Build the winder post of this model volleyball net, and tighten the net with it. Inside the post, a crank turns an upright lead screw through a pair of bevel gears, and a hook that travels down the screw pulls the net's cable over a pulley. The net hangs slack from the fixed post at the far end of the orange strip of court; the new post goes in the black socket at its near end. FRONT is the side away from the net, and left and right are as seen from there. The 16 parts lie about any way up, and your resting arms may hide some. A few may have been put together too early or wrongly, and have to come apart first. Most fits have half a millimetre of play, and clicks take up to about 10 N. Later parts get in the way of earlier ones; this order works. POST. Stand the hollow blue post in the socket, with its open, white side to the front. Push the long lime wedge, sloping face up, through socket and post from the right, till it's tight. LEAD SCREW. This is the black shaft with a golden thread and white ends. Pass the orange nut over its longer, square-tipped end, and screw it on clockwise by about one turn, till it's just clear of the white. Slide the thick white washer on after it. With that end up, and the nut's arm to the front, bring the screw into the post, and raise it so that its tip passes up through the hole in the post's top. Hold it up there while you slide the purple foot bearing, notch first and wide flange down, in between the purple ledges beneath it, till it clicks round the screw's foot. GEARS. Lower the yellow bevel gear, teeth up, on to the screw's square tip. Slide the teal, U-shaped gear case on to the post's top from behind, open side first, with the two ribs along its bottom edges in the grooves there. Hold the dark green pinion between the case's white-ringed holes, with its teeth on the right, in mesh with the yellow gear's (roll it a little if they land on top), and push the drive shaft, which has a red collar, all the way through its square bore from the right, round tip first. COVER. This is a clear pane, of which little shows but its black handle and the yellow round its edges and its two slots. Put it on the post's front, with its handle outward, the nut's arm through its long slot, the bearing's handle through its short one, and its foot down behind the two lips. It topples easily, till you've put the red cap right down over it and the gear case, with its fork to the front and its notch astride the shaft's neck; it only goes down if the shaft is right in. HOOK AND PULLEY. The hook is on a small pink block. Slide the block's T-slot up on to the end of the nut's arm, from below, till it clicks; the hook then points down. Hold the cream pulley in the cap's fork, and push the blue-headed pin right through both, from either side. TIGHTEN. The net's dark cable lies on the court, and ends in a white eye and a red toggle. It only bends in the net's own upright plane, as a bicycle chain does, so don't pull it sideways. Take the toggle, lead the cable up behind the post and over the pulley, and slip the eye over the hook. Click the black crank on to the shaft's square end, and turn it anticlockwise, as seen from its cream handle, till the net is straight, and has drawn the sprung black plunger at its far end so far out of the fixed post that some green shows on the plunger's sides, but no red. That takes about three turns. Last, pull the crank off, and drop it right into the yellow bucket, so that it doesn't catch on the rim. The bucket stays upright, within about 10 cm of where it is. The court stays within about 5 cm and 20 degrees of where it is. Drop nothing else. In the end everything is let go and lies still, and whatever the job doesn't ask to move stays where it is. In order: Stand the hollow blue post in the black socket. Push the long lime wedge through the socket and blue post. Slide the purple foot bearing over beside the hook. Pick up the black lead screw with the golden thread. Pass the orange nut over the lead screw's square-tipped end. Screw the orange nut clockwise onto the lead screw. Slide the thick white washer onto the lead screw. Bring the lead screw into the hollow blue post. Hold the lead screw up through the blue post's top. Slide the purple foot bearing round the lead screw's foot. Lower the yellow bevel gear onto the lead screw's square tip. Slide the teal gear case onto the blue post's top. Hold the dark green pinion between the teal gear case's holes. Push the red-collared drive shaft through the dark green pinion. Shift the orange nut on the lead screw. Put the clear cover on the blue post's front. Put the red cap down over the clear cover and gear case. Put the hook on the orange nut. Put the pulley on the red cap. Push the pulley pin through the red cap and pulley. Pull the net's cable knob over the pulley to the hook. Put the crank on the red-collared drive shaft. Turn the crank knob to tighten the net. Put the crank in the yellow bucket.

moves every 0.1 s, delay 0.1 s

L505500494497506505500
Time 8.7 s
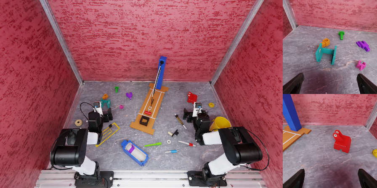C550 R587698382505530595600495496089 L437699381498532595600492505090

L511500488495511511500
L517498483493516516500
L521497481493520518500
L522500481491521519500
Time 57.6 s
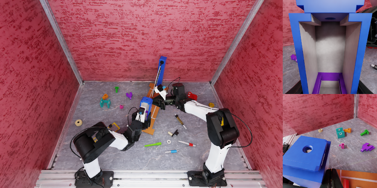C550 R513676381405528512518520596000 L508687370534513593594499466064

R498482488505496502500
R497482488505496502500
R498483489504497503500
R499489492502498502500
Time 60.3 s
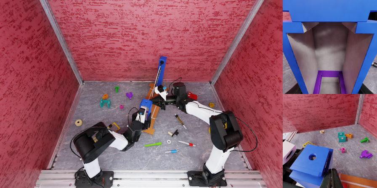C550 R513671378404526511513508599000 L508689370535514592593500464064

R502499506 L500498501
R502499506
R502499506
R502499506
R502500506
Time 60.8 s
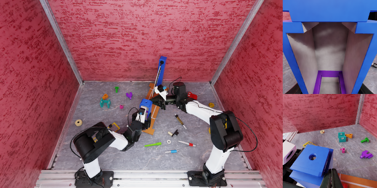C550 R513670378404527510513508599000 L508688370535514593593499464064

R502500506
R502502505
R502502505
R501503504
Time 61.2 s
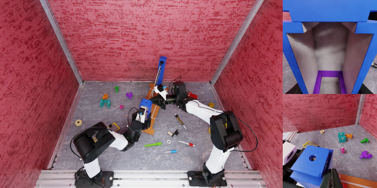C550 R513670378404527510513507599000 L508688370535514593594499465064

R501502504
R500502503
R500501502
hold
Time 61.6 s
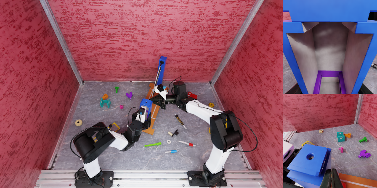C550 R513670379405528512514507599000 L508688370535514593594499465064

hold
R513496498501500500530 L500501500500500500490
R526493497501500500530
R538494492499505497517
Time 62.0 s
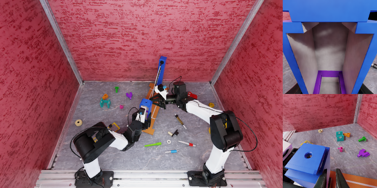C550 R515671380405528514516507598021 L508688370535514593593499464064

R541493481497507496500
R531492476498506496500
R528496477498510494500
R528505480496515492500
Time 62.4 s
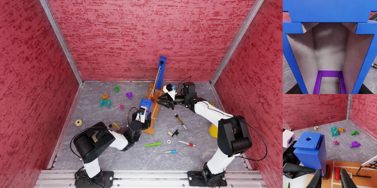C550 R527669379408532521525507597029 L508688370535513593594499465064

R533512479494519490500
R536511481493522490500
R537509483494523490500
R538511483493523490500
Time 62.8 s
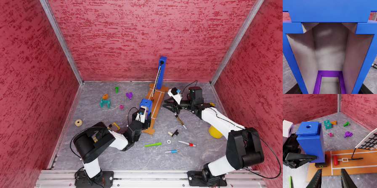C550 R536671374416541536542507591029 L508688370535513593594499465064

R538514483492524489500
R539516483491524489500
R539517482491524490500
R539517483491524490500
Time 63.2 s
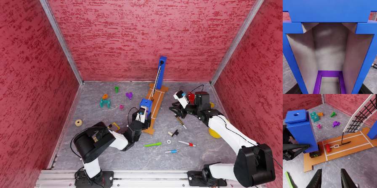C550 R549673369433553553564504577029 L508688370535513593594499465064

R529515486493518493500
R526513487494517494500
R524513487494515494500
R524512486494515495500
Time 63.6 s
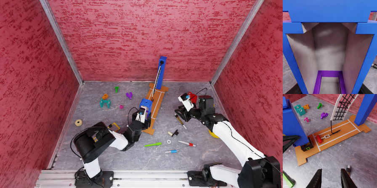C550 R556676367446559559575502566029 L508688370535513593594499465064

R520509488496512496500
R517509489496511497500
R514509490496509497500
R513508490497509498500
